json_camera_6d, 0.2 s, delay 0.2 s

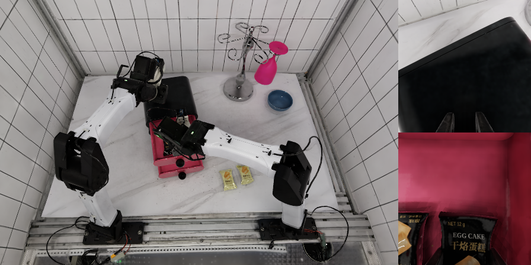R -47 37 826, -10 1 99, 98 -18 10, 42. L -149 -152 879, 17 -13 98, 96 25 -13, 22. Camera 884, 1 -50 -86
{"right": {"position": [-0.047, 0.037, 0.826], "rotation": [-0.176, -0.984, -0.009, 0.979, -0.176, 0.100], "gripper": 0.042}, "left": {"position": [-0.149, -0.152, 0.879], "rotation": [0.229, -0.959, -0.165, 0.958, 0.252, -0.134], "gripper": 0.022}}

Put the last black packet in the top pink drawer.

{"right": {"position": [-0.047, 0.035, 0.824], "rotation": [-0.174, -0.985, -0.014, 0.979, -0.174, 0.103], "gripper": 0.041}, "left": {"position": [-0.149, -0.136, 0.895], "rotation": [0.244, -0.964, -0.103, 0.957, 0.257, -0.138], "gripper": 0.022}}
